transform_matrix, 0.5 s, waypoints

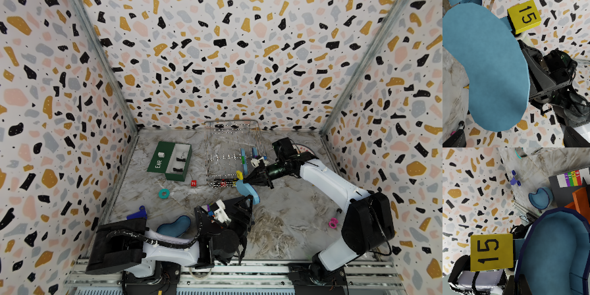R 269 -37 221, -17 90 -40, -30 -43 -85, 3. L 175 -40 222, 86 -51 -3, 9 9 99, 81. Camera -110 67 870, 64 -1 -77, 1 -100 2
right matrix: 0.940 -0.297 -0.169 0.269 0.027 -0.429 0.903 -0.037 -0.340 -0.853 -0.395 0.221; gripper: 0.003
left matrix: 0.506 0.094 0.857 0.175 0.853 0.092 -0.514 -0.040 -0.127 0.991 -0.034 0.222; gripper: 0.081

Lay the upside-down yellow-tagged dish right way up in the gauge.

right matrix: 0.957 0.246 -0.154 0.251 0.262 -0.506 0.822 -0.035 0.124 -0.827 -0.549 0.182; gripper: 0.000
left matrix: 0.610 -0.066 0.790 0.165 0.681 -0.466 -0.565 0.011 0.406 0.882 -0.239 0.239; gripper: 0.073
